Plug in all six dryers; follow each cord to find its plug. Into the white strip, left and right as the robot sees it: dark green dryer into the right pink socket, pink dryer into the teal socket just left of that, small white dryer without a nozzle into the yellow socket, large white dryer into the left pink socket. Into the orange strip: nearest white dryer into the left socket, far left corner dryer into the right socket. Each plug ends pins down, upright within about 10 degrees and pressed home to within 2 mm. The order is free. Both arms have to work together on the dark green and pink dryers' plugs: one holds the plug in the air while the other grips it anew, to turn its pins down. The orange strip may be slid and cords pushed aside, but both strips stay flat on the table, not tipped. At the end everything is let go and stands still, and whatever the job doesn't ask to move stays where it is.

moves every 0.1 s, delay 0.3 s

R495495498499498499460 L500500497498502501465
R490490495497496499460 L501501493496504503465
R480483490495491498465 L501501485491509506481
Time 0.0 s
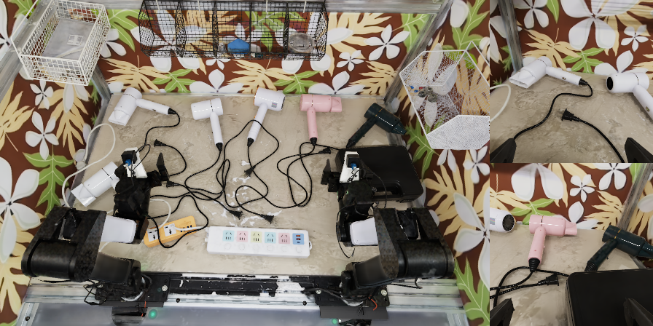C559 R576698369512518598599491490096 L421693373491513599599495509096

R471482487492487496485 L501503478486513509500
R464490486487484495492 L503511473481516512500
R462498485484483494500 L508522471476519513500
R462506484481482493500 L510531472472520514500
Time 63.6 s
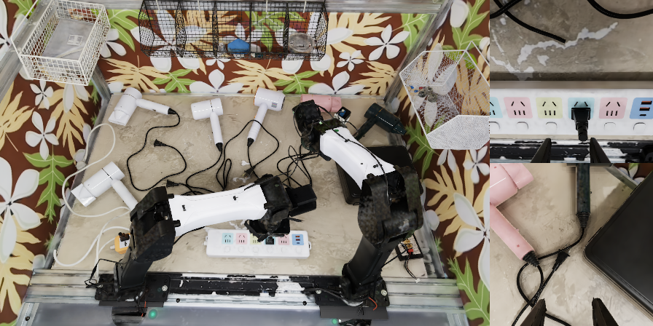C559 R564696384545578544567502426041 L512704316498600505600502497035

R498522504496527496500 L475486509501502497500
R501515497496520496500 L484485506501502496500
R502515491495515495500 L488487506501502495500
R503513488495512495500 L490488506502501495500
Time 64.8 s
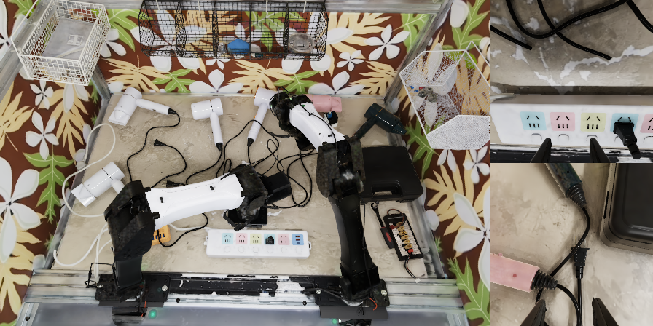C559 R560711396558579518524504403041 L499705322496600504600504496035

R502513491495500495500 L496486503502500496500
R502511491496500495500 L496486502502500496500
R502509491495499495500 L497486501501500496500
R502508491496499495500 L496486501501500496500
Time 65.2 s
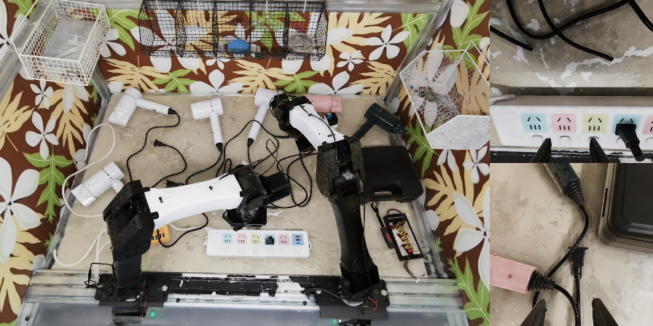C559 R560713396558579517523504403041 L498705322496600504600504495035

R502507491496499495500 L497485501501500496500
R502507491496499495500 L497487501501500496500
R502505493496499496500 L498492500
R502503495497500496500 L498498499
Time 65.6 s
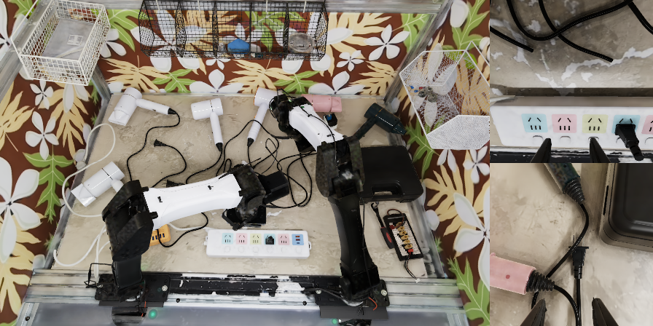C559 R560714396559579516523503403041 L498704323497600505600503496035

R502502495497500497500 L499502499
R502500496 L499502499
R501497498
R501497500
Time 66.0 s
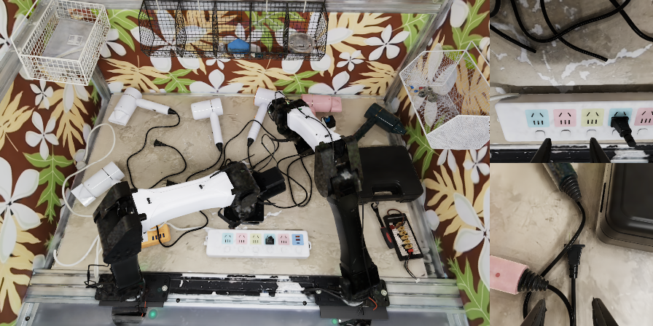C559 R560716394561578515524500403041 L498701323501600506600499496035

R500497500
R499497501
R499497502
R499498502
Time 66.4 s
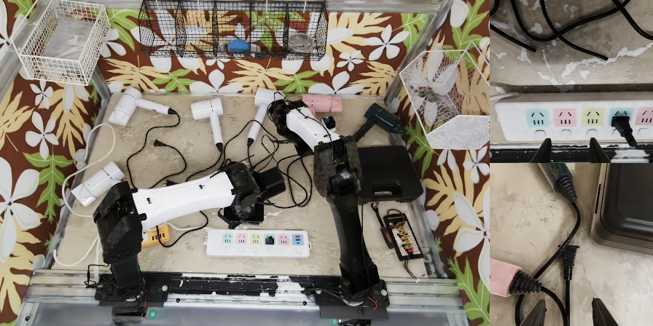C559 R561716393562577513524498403041 L498701323501600505600499495035

R499498502
R499498502
R499499501
hold
